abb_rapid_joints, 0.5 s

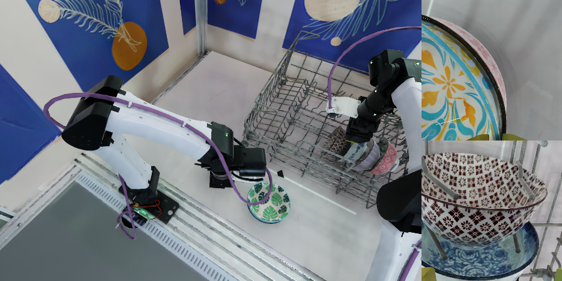R joints 22 131 139 -84 5 -77, 458 -138 174, 25 1 -97, 95 16 25, 58. L joints -60 80 51 -57 -20 4, 167 132 80, 32 12 -94, -83 -44 -34, 4. Camera -119 -10 707, 48 31 -82, 54 -84 -1
T_ROB_R: MoveAbsJ [22.4,131.2,139.3,-84.1,5.1,-77.5], vmax, fine, tool0;
T_ROB_R: g_MoveTo 57.6;
T_ROB_L: MoveAbsJ [-60.2,79.9,51.0,-56.9,-19.9,3.9], vmax, fine, tool0;
T_ROB_L: g_MoveTo 3.9;

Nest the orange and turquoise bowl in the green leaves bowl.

T_ROB_R: MoveAbsJ [19.6,129.2,139.6,-82.5,-5.5,-74.7], vmax, fine, tool0;
T_ROB_R: g_MoveTo 56.2;
T_ROB_L: g_MoveTo 0.0;
